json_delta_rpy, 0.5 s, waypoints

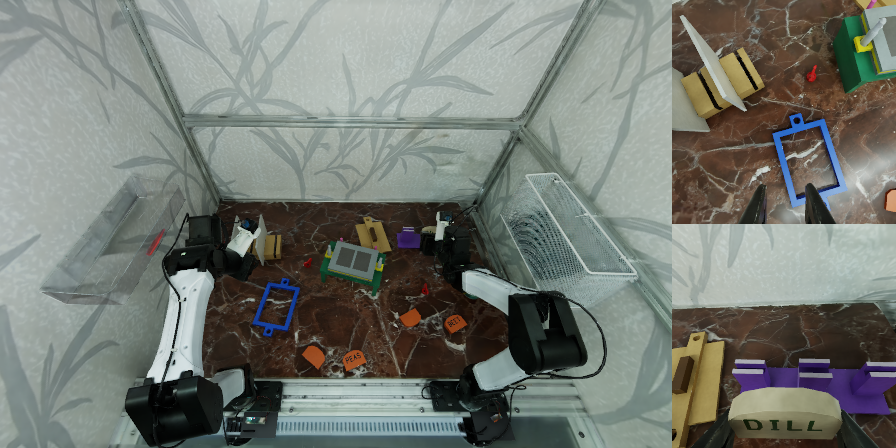R 450 -269 152, 90 1 -44, -1 -100 -3, 63. L 288 294 232, 51 -25 -82, -44 -90 0, 24. Camera -115 62 886, 64 -1 -77, 0 -100 1

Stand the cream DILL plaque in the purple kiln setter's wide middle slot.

{"right": {"position": {"x": 15.4, "y": -32.0, "z": -15.3}, "rotation": {"roll": -2.0, "pitch": -10.4, "yaw": -2.0}, "grip": 0.25}, "left": {"position": {"x": -0.1, "y": 0.0, "z": -0.1}}}
